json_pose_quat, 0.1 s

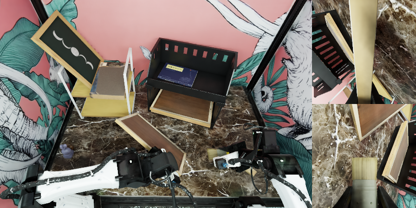R 194 -222 181, 45 47 -76, 79 18 58, 37. L 175 44 204, 66 -24 -71, -48 59 -65, 14. Camera -120 52 880, 63 0 -77, 1 -100 0
{"right": {"position": [0.194, -0.222, 0.181], "rotation": [0.052, 0.541, 0.767, 0.342], "gripper": 0.037}, "left": {"position": [0.175, 0.044, 0.204], "rotation": [0.277, -0.372, 0.846, -0.262], "gripper": 0.014}}

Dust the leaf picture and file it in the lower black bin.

{"right": {"position": [0.187, -0.231, 0.187], "rotation": [0.040, 0.564, 0.748, 0.347], "gripper": 0.000}, "left": {"position": [0.192, 0.014, 0.240], "rotation": [0.304, -0.410, 0.791, -0.338], "gripper": 0.000}}
